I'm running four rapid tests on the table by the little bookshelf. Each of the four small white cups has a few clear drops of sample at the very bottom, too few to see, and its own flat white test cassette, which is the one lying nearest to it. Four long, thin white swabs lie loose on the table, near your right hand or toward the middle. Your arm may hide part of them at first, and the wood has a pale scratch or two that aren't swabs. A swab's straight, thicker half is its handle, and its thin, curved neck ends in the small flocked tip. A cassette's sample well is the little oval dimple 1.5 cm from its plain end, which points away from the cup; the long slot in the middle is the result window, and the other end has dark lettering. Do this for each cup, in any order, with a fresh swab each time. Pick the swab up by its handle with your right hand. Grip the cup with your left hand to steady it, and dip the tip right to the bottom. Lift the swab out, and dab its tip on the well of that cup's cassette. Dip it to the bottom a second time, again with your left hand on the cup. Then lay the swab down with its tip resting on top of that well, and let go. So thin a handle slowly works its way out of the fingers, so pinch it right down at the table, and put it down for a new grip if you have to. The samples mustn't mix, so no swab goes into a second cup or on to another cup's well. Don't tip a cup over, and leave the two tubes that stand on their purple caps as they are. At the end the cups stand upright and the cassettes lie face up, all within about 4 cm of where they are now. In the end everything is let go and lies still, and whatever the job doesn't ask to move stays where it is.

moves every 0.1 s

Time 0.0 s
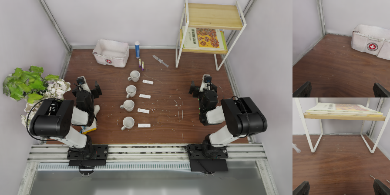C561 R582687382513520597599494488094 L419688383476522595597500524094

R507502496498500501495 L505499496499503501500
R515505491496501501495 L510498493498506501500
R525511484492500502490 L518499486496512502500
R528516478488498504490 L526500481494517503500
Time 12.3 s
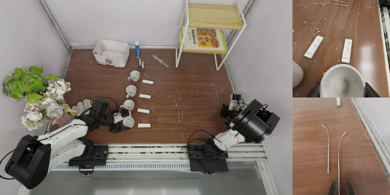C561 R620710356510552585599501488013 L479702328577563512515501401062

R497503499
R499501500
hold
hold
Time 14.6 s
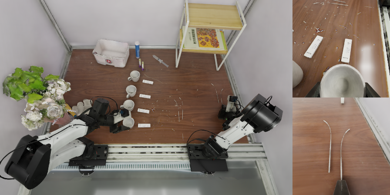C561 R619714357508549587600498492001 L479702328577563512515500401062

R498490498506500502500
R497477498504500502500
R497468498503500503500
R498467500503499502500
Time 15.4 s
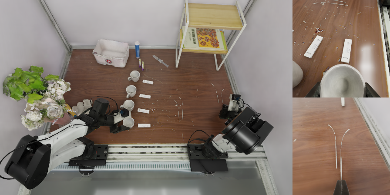C561 R616706354507553585599504489001 L479702328577563512515500401062

R504473507506498499500
R505475508507498498500
R508471510509498495500
R511465513511498493500
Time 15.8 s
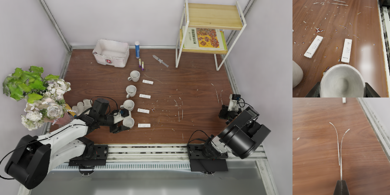C561 R615706353506556583599507489001 L479702328577563512515500401062

R512462514512498492500
R512462514512498491500
R511465513511498492500
R511468512511498493500
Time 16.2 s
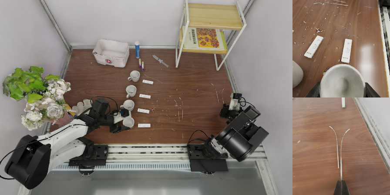C561 R616703354507554584599505489001 L479702328577563512515500401062

R510470512510498493500
R510471512510498493500
R510470512510498493500
R510470512511498493500
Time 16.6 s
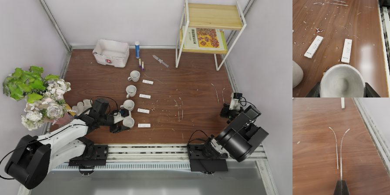C561 R617702354507553584599504489001 L479702328577563512515500401062

R509473511510498493500
R504481508508497495500
R501488506505498497500
R501492503503498498500
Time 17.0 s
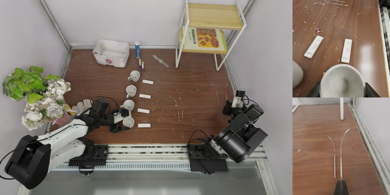C561 R618697356508547588600501490001 L479702328577563512515500401062

R501496502
hold
hold
R499502499
